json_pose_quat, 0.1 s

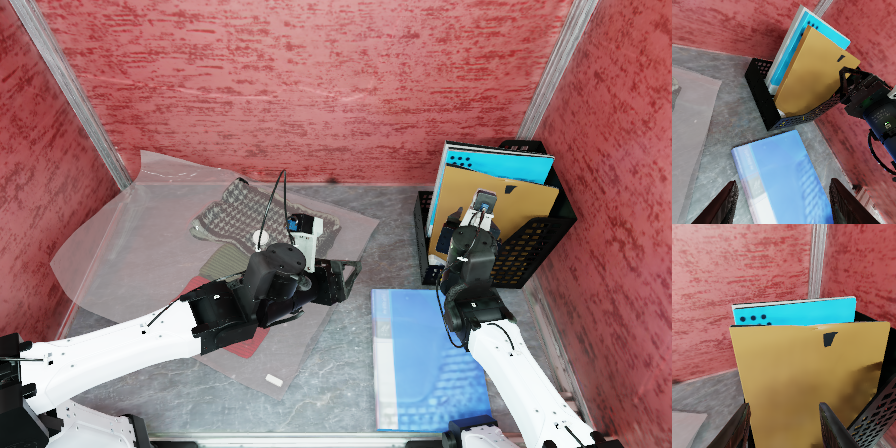R 369 -332 294, 92 -37 -12, -38 -93 0, 44. L 262 -76 282, 64 -66 -39, -44 -73 53, 67. Camera -127 -60 872, 64 -1 -77, 0 -100 1
{"right": {"position": [0.369, -0.332, 0.294], "rotation": [0.129, 0.734, -0.142, 0.651], "gripper": 0.044}, "left": {"position": [0.262, -0.076, 0.282], "rotation": [0.359, 0.829, -0.080, 0.421], "gripper": 0.067}}

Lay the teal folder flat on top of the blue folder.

{"right": {"rotation": [0.129, 0.735, -0.142, 0.650], "gripper": 0.045}, "left": {"position": [0.279, -0.079, 0.317], "rotation": [0.342, 0.806, -0.136, 0.464], "gripper": 0.066}}
